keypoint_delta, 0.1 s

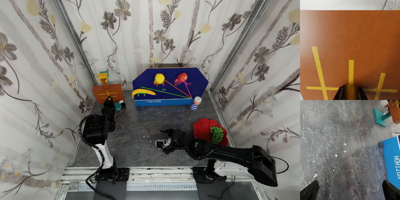R 90 779 300, -65 62 43, -1 -58 82, 94. L -301 737 602, -17 -5 98, -1 100 4, 22. Camera 912, 1 78 63, 100 -1 0

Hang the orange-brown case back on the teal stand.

R500500500500503496500497504 L501503500500477499500521501
